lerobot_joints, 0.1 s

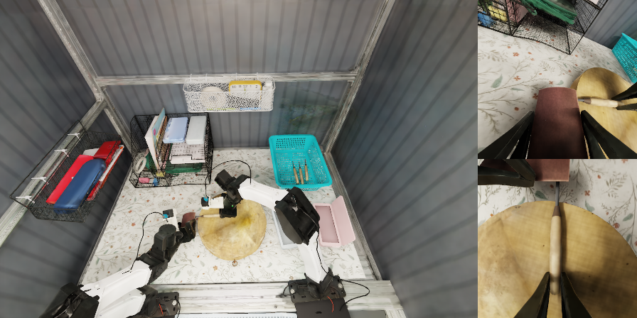R joints 40 119 91 -47 -19 -45, 304 31 62, -5 41 -91, 100 -3 -7, 14. L joints -29 63 9 22 -13 -30, 276 188 66, 83 -22 -52, -4 -94 34, 66. Camera -100 -36 899, 65 -3 -76, -8 -100 -3
{"right_j1.pos": 39.9, "right_j2.pos": 118.8, "right_j3.pos": 90.6, "right_j4.pos": -46.9, "right_j5.pos": -19.0, "right_j6.pos": -44.8, "right_grip.pos": 15, "left_j1.pos": -29.1, "left_j2.pos": 62.9, "left_j3.pos": 9.2, "left_j4.pos": 22.2, "left_j5.pos": -12.9, "left_j6.pos": -29.5, "left_grip.pos": 74}

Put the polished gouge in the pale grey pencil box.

{"right_j1.pos": 40.1, "right_j2.pos": 121.4, "right_j3.pos": 89.3, "right_j4.pos": -47.4, "right_j5.pos": -17.1, "right_j6.pos": -45.2, "right_grip.pos": 0, "left_j1.pos": -28.3, "left_j2.pos": 59.8, "left_j3.pos": 8.9, "left_j4.pos": 17.4, "left_j5.pos": -12.7, "left_j6.pos": -28.7, "left_grip.pos": 56}
